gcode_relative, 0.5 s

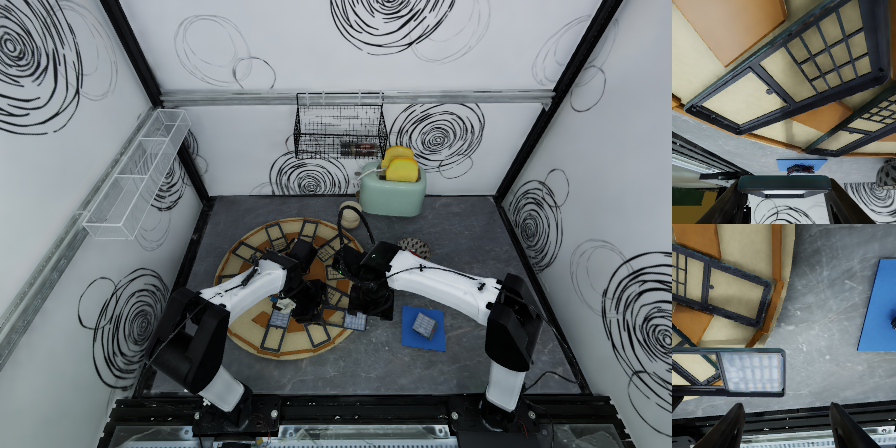R 208 -16 127, 0 2 -100, -16 -99 -2, 62. L 227 102 89, -8 -47 -88, 99 -17 -1, 53. Camera -123 66 885, 64 0 -77, 0 -100 0

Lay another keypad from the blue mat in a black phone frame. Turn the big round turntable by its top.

T1 G91 G1 X-5.2 Y-50.0 Z-1.2 A-0.1 B0.0 C2.4 S62.8
T2 G91 G1 X0.9 Y65.3 Z-1.1 A-0.1 B-0.9 C13.1 S42.4
